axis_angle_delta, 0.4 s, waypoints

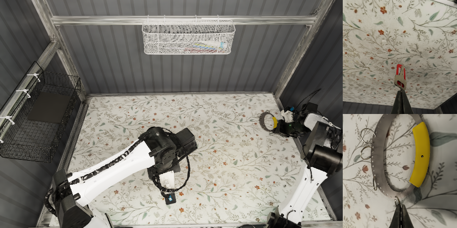R 453 -471 26, 42 26 -87, -17 -92 -36, 3. L 173 89 203, 16 4 -99, -22 98 1, 2. Camera -121 56 884, 63 0 -77, -2 -100 -1

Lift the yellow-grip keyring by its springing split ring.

right position: -0.8 1.9 0.9; rotation: 0.02 0.01 -1.00 7.3; gripper: 0.0
left position: 0.0 0.0 0.0; rotation: 0.84 0.54 0.05 0.1; gripper: 0.0
